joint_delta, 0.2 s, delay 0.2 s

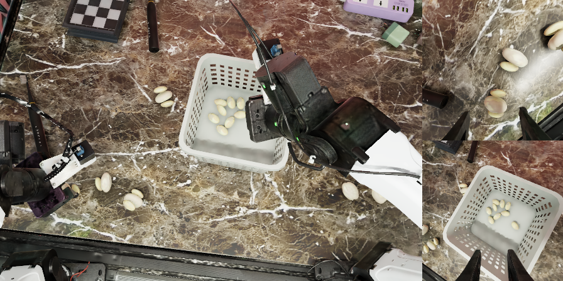R joints 41 77 70 -47 5 24, 279 -86 215, 50 31 -81, 29 -94 -18, 29. L joints 6 56 35 -55 11 60, 182 287 79, 24 -17 -95, -82 -56 -11, 54. Camera -10 -7 883, 33 0 -94, -1 -100 -1

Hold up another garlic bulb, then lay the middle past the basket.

R500500500500500500499 L551516490494519602501
